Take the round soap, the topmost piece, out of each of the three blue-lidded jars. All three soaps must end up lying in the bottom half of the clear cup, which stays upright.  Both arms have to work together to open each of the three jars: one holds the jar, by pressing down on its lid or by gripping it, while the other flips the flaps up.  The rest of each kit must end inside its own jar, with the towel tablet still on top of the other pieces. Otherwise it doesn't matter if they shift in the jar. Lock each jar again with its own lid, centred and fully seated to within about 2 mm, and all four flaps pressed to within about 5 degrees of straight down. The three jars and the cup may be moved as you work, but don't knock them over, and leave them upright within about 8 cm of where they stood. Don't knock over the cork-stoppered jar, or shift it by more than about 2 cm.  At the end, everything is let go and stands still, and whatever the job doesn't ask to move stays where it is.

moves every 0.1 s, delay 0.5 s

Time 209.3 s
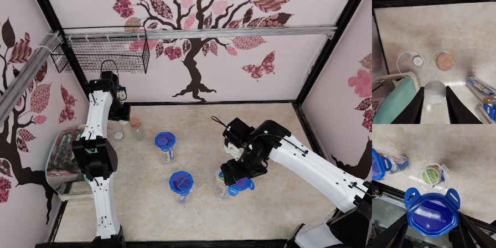C550 R536673333487599499593512535086 L423682410501596527600499498040

R495503501498498501490 L495512505499498503500
R495503501497498501504 L495513504498499503500
R495503501497498501500 L495513504498499503500
R496503500498499501490 L496513503
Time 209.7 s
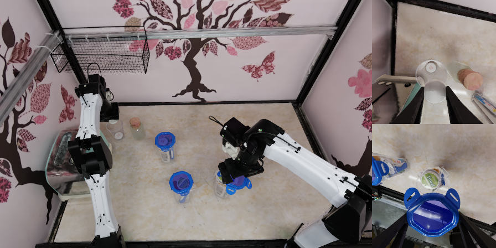C550 R535675335488599498593512534086 L409687415498595530599497517040

R498501499 L498509502
R499500499500500501504 L499504501
hold
R500500500500500501490
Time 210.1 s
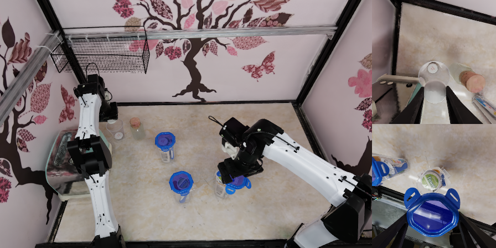C550 R535675336487599498593513535086 L408687415496595530598498519040

hold
R501500500500500500504
hold
R501500499500500500490
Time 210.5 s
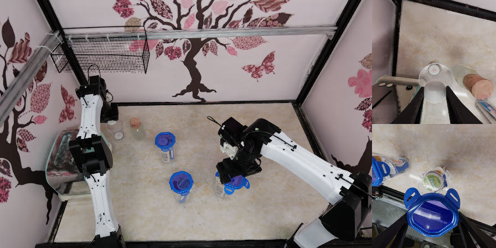C550 R534676336487599496593514535086 L407690416494596529598500520040

R496505512500498500490 L501502503
R491511524501497501504 L500503506501500500500
R489514528 L501505507
R488515526501498501490 L501506505
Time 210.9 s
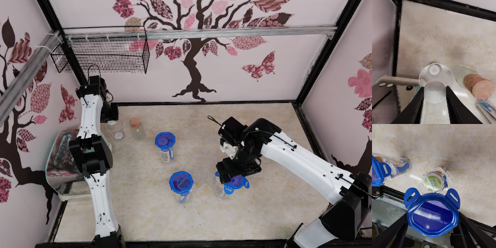C550 R533676336486599496592514535086 L407690416494596529598500520040

R491511516 L500506506
R494508509501499502504 L500507505
R497507503 L500509504
R500510499499500499490 L500511504
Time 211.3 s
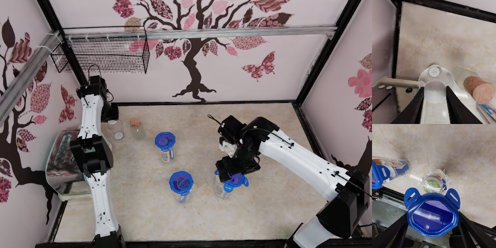C550 R533678339486599496592514536086 L407691417494595529598500520040

R501509498 L500513503500501500500
R500505499499500499504 L500511504
R500504499 L500515501499501499500
R500503499499500499490 L501518497497500499500
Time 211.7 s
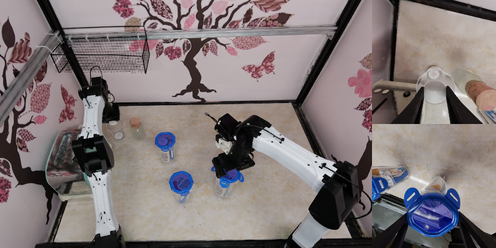C550 R531681344485599496592515537086 L407694419494596529598500520040

R500504499 L501512497
R500504499499500499504 L501509497
R500503499 L501505498
R500503499499500499490 L500503499
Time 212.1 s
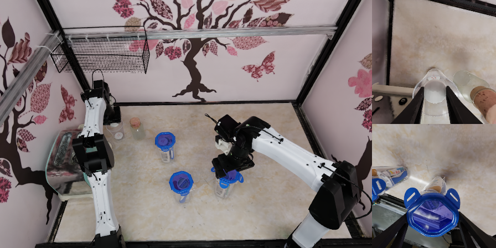C550 R531683344485599496592515537086 L407699420494596528598500520040

R500503499 L500504498
R501503499499500499504 L501503498
L501503498
R500500500500500500490 L501503498
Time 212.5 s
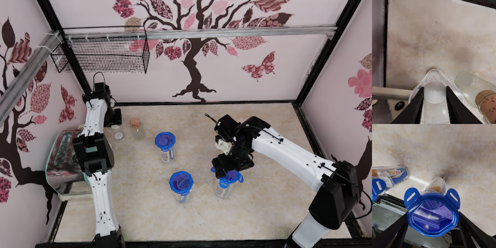C550 R531683344485599496592515537086 L407702419495596526598500520040

L501502498
R500500500500500500504
hold
R500499500500500500490
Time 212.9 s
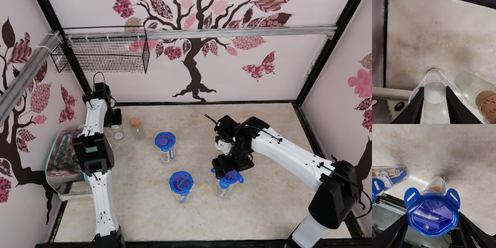C550 R531684344486599495592515537086 L407702419495596527598500520040

R500502501 L500500500500500500514
R500504501501500501504 L500500500500501500506
R500505501
R500505500500500500490
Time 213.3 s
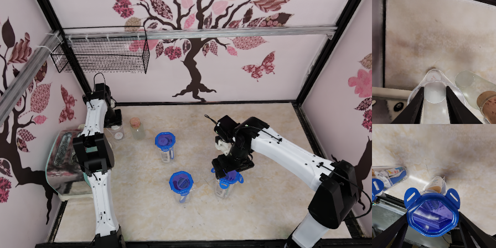C550 R531684344486599495592515537086 L407703419495597526598500520040

L500501495498500500500
R500500499501501500504 L501502491496500499500
R500500498 L502497486494500499500
R500500498502501500490 L503491481492500498500
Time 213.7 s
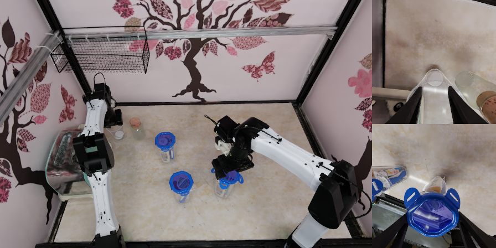C550 R531685344486599495592515537086 L407703419495597526598500520047

R501501501504502499490 L501477495499500500500
R500501504506502498504 L497465512508500502500
R500501505509503496500 L496463509509502504500
R501502508513503495490 L496466498506502504500
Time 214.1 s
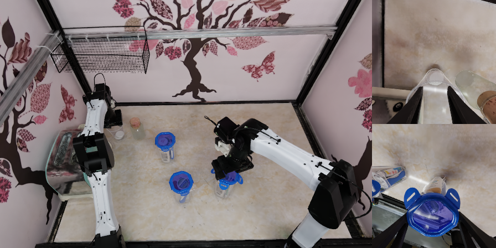C550 R531686344486599495592515537086 L407703418495597525598500520046

R501503503514502495490 L515472485501509505500
R500503499515501495504 L532464479501515506500
R500504495511500495500 L546455472502520506500
R500506494508499495490 L552453470503523505500
